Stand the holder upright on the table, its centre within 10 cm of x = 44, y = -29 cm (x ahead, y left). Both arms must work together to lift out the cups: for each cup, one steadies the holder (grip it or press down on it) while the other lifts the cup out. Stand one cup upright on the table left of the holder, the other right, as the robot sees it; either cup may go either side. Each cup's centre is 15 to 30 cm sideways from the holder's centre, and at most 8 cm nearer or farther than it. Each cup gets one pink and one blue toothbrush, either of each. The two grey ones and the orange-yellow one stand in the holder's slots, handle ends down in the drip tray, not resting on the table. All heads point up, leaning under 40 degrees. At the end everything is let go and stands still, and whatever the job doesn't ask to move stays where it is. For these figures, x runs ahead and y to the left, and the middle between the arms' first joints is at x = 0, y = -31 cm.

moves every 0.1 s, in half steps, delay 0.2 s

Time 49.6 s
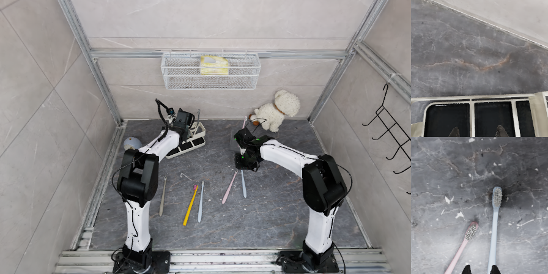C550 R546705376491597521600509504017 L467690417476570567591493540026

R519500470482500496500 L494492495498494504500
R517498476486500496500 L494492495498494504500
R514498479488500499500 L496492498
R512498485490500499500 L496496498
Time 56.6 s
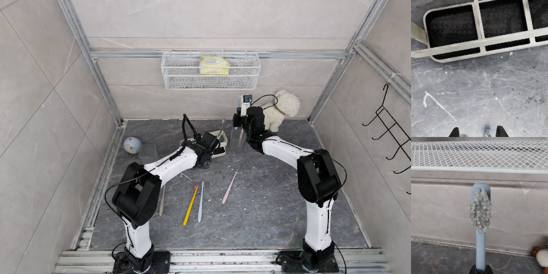C550 R542662430480521596598505519007 L496698376496590544600500510026

R504492498 L512520411479514492500
R502492496 L509508435485510492500
R502494498 L508504445485510492500
R500496498 L508502451485510492500
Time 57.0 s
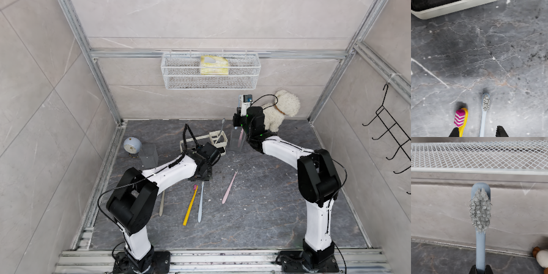C550 R542662430480521596598505519007 L498704361502594533600498501026

L506502448483512494500
R500506500 L506502448483512494500
R500506500 L503498452486512496500
R500506500 L502494460488510497500
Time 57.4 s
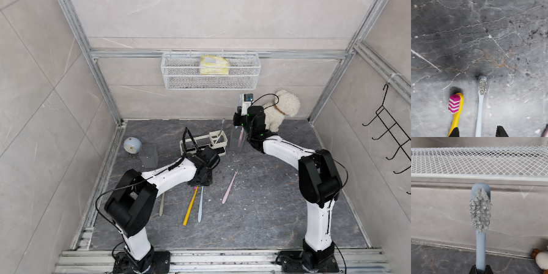C550 R543660430480520596598505519007 L499706356505596527600495499026

R500506500 L502494464488510497500
R500504500 L502494466486512496500
R500506500 L500496464484514496500
R500504500 L498498462482514498500
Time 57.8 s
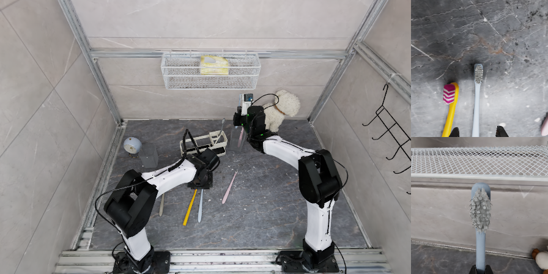C550 R543660430480520596598505519007 L500708353507597522600493496026

R500504500 L498498466484512498500
L497496470488510499500
L497496475490508499500
L496494479492506499500
